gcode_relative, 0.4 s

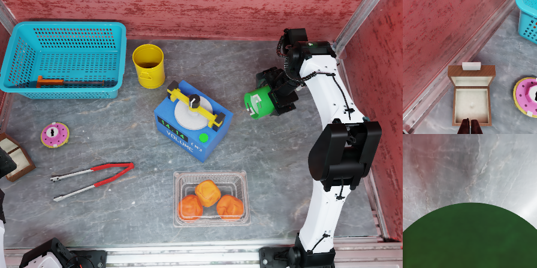R 444 -244 102, 6 21 -97, -90 -42 -15, 83. L 243 463 172, 60 46 -66, 60 -80 -1, 0. Camera 13 2 851, 39 -6 -92, -2 -100 6

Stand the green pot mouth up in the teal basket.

T1 G91 G1 X0.6 Y0.3 Z0.1 A0.0 B0.0 C0.0 S77.9
T2 G91 G1 X-0.3 Y-0.2 Z-0.5
